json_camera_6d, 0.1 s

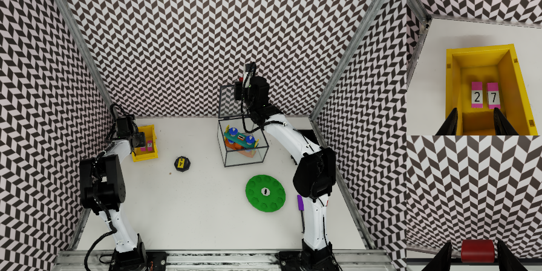R 165 -229 878, -14 -68 72, 99 -12 7, 50. L -316 16 995, -8 -7 99, 99 -11 8, 42. Camera 886, -1 -63 -77
{"right": {"position": [0.165, -0.229, 0.878], "rotation": [-0.039, -0.720, -0.693, 0.990, -0.123, 0.073], "gripper": 0.050}, "left": {"position": [-0.316, 0.016, 0.995], "rotation": [-0.100, -0.992, -0.078, 0.992, -0.106, 0.075], "gripper": 0.042}}

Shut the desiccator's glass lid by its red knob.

{"right": {"position": [0.167, -0.231, 0.876], "rotation": [-0.036, -0.716, -0.698, 0.990, -0.122, 0.074], "gripper": 0.051}, "left": {"position": [-0.316, 0.016, 0.995], "rotation": [-0.101, -0.992, -0.078, 0.991, -0.107, 0.075], "gripper": 0.042}}
